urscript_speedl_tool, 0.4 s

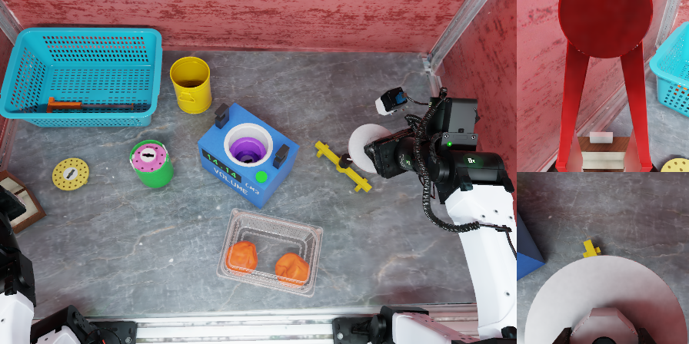R 274 645 337, -23 80 56, 92 0 38, 36. L -477 670 242, -59 33 74, 78 0 62, 40. Camera 851, 5 92 39, 100 -6 0

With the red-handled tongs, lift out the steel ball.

speedl(in_tool([0.000, 0.000, 0.000, 0.00, 0.00, 0.00]), a=5) # right
rq_move(181) # right
speedl(in_tool([-0.059, 0.000, 0.015, 0.00, -0.03, 0.01]), a=5) # left
rq_move(171) # left
